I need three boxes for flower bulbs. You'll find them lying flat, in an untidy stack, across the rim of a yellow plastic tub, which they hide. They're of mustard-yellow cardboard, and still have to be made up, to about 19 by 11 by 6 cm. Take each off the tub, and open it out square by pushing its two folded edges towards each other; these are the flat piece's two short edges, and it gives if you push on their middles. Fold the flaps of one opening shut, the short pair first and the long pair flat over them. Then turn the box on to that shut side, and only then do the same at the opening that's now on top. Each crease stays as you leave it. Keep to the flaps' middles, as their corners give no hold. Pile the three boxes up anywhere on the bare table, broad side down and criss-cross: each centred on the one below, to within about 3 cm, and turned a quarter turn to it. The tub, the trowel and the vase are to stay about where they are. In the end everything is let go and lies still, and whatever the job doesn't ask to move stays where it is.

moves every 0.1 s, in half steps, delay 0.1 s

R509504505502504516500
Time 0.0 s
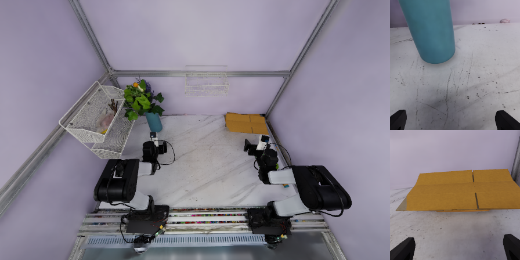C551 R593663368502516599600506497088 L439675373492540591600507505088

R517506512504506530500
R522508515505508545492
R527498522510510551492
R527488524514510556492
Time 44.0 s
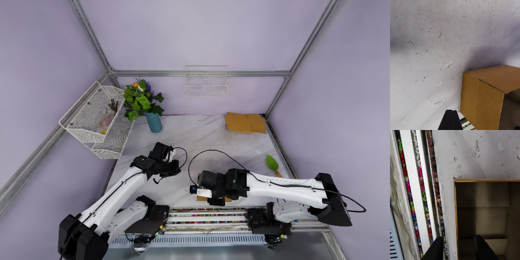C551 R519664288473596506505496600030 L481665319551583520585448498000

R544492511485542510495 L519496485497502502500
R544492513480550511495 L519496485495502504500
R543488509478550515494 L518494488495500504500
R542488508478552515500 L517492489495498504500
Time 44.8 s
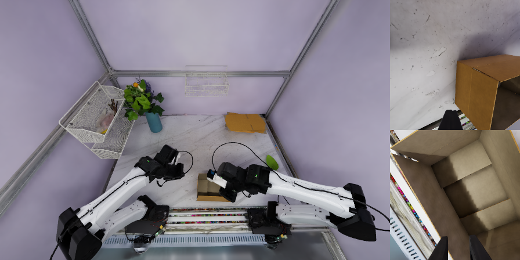C551 R534664293469595505550511586019 L487665313550586514587450496000

R542490505477550513500 L520490489494498505500
R542492502477550513500 L518490491494498505500
R542492502477550513494 L518490491495498504500
R544492503477550513494 L517492489495498504500
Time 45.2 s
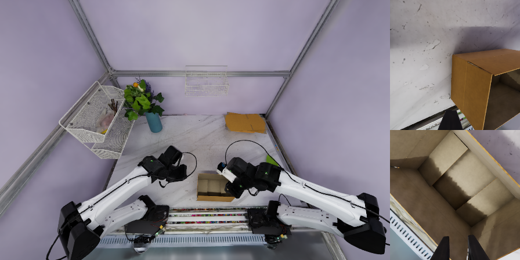C551 R542664296466594505573523565015 L491665310548587510587452497000

R542492505477548513495 L518492488495500504500
R541494503477548513500 L520492489495500507500
R541494503477548513500 L520490489495500507500
R540494502478548515500 L520490489495498504500
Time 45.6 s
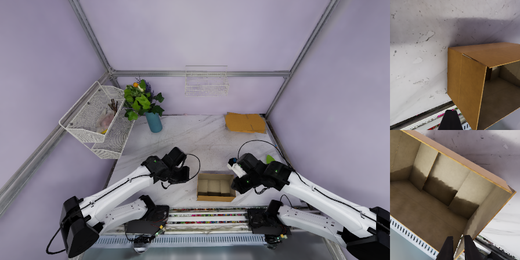C551 R549664299464593505585531543010 L494664307547588507588453496000

R524492498484532512500 L513492494
R522494495484528512500 L511492494497496502500
R520494497486524511500 L512492496497498505500
R523494500486528511500 L513492494
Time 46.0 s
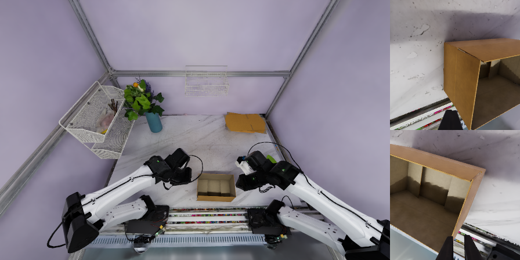C551 R555663300461592506590537522010 L496664305546589505589454497000

R512494496489518509500 L512494498
R509494495492514509491 L507494499
R509494495492512509491 L507494499500498503500
R512494498493516508500 L509492498
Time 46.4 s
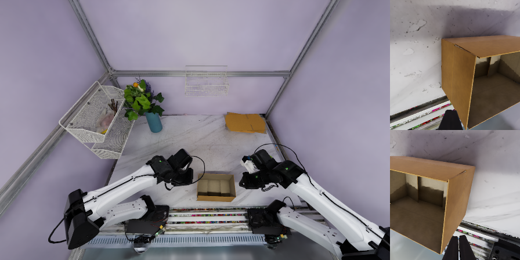C551 R558664301460592506592539509000 L497664304545589503589455497000

R512494498493516508500 L509492498497500502500
R512494498493516508500 L510492500
R510494497493512508500 L508494501
R503494495496506508500 L507494499
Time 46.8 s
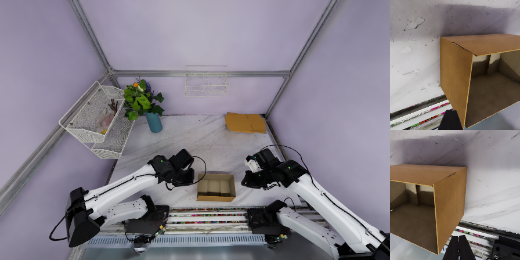C551 R562664302460591507591541498000 L498664303544590502590456497000

R497494493498502507500 L506494501
R494494492499500506500 L504494502
R495494494 L504494502
R495494494 L504494502
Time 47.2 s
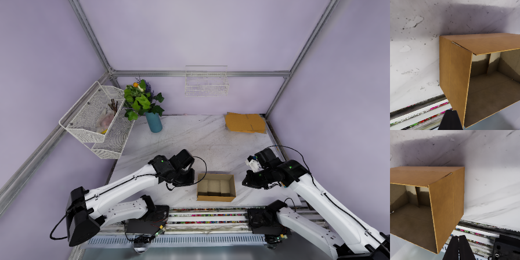C551 R562663302459591506591541496000 L498664303544590502590456497000

R496494495 L504496502
R496496498
R497500500
R497500500
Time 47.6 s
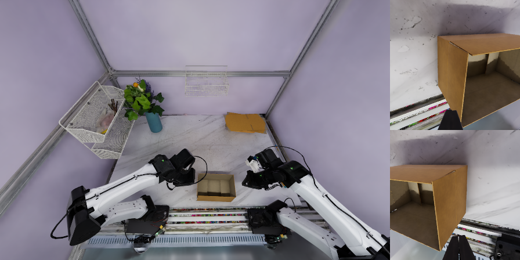C551 R561663301457590506590543496000 L499663303544590502590456498000

R500500500
hold
R496530498 L498528497
R489560496 L495558494
R488568497 L494574492
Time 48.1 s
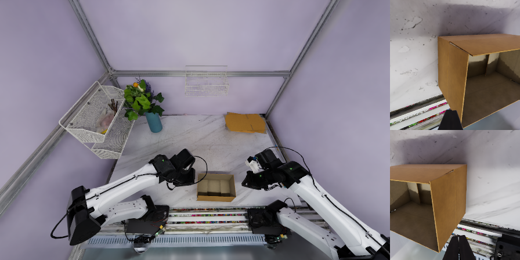C551 R561666300458590505590543495000 L499664303544590502590456497000

R458540511505500503500 L525558493
R429514523511502504500 L564528500503500495500
R440500527511504504500 L563510506505500493500
R441510529508510501500 L566510512505496493500
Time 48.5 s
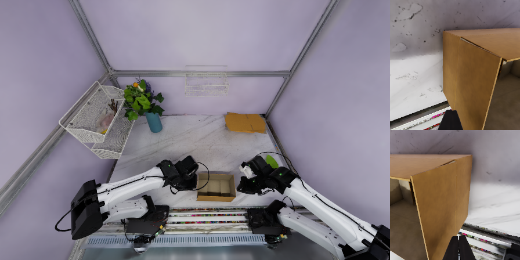C551 R553673296456590500590544500000 L503675300540592498592460496000

R439516533508512501500 L571510515505494491500
R437526527510508500500 L571522512505494493500
R443530528510508503500 L563530511504496492500
R463532527510510503500 L543528512505494491500
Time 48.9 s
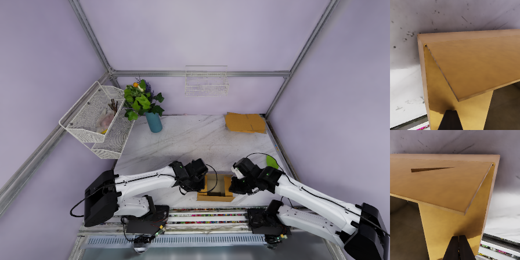C551 R546678297458591500591542498000 L512679300540592499592460496000

R476528527511510504500 L531526513505496491500
R490478523512508503500 L510482510505496493500
R502430522511504501500 L491444505
R508390519510502503500 L480404501
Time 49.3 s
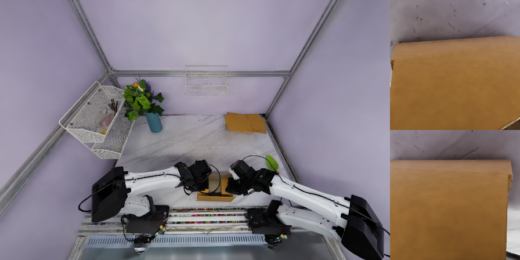C551 R544680298457590502590543495000 L515679302543591501590458497000

R515370516508502501500 L478376502
R501416482504500502500 L495416522499500496500
R484464448500498503500 L508470539495500497500
R477498439498500504500 L513512546493502498500
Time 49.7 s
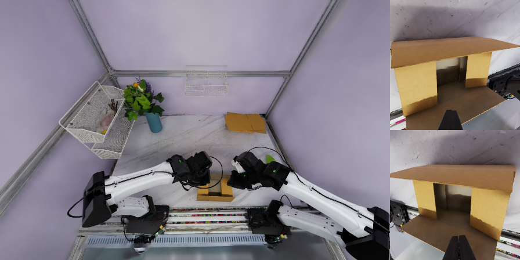C551 R542663299452588506588548497000 L517661305548587505588452497000

R465504443499506508500 L530518547494504492500
R455500454503512513500 L549502555496508483500
R453494466506512513500 L558488556501508479500
R445488470507514518500 L563486562503508475500
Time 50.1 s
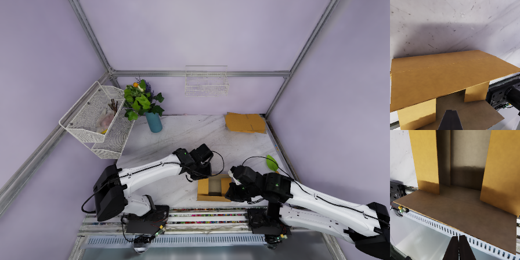C551 R537664286450587500587550500000 L520664313548588502588452501000

R439488469507516522500 L563486562503508475500
R442488469507514522500 L557488559501506476500
R459516494507516518500 L541520539502506480500
R471542518508518514500 L524550514502506486500
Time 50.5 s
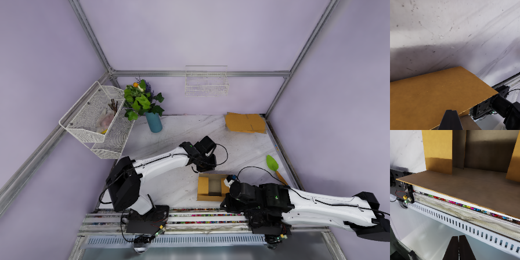C551 R531665276445584500584555500000 L528664322555584502584445500000

R482554525507514509500 L511564501501506489500
R481532553507510509500 L503556469501506494500
R477504583510506512500 L505534442502504493500
R476490573510504512500 L507510451503504490500
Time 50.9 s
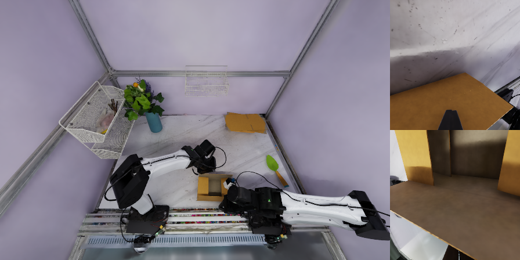C551 R531674280446584503584554494000 L529673321556583501583444500000

R480498562509494511500 L506506447503500490500
R481506559510490510500 L503510452505498491500
R486518565509492508500 L498526450502496493500
R486526560511492507500 L497536448
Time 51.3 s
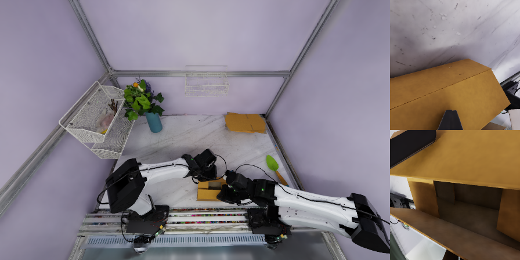C551 R531677292444583505582556491000 L529676309557582500582443497000

R486528540512490508500 L500534472502496493500
R485526530512490508500 L500532487502496493500
R486518521512492508500 L502520499504496492500
R489520522512496506500 L500522500503498495500
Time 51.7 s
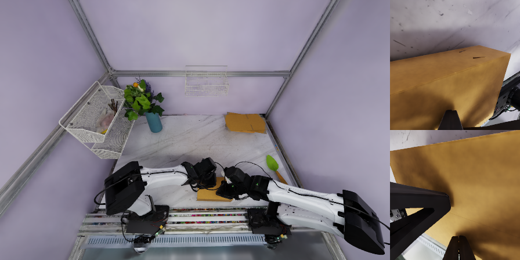C551 R530680294442581502581558493000 L529680305558581500581442498000

R486472511512498506500 L502478512
R486430501512498503500 L503434520
R487434503511500501500 L503436520
R488444507511502504500 L503450513
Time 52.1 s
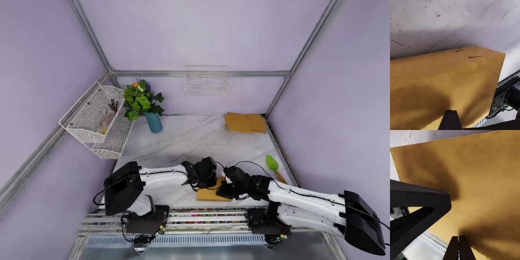C551 R529675293441580502580559496000 L531674307559581501581441498000

R499478511507504499500 L488484504
R503496510505504496500 L483504498
R499494511506504498500 L488502502
R496492514507504499500 L493498503
